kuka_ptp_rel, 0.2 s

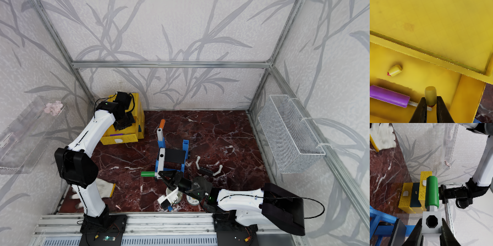R joints 67 69 17 51 2 -89, 152 30 221, 43 90 1, 2 -1 100, 22. L joints -12 108 107 -67 -13 -39, 435 246 215, 40 14 -90, 46 -88 6, 13. Camera -119 -61 903, 63 -1 -77, -1 -100 1

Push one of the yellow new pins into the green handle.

R: GRIP(11.8)
L: PTP_REL {A1 -0.30, A2 -2.63, A3 -0.06, A4 -2.03, A5 5.45, A6 -5.23}
L: GRIP(7.2)
